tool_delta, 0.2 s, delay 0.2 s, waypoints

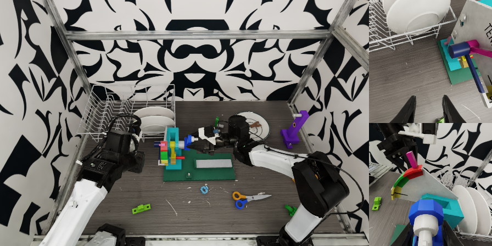R 29 660 443, -99 12 4, 0 -29 96, 35. L -163 675 386, 16 77 62, 97 0 -25, 33. Camera 887, 1 78 63, 100 -1 0

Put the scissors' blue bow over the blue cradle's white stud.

R486486449501500500501 L501500500500501500500
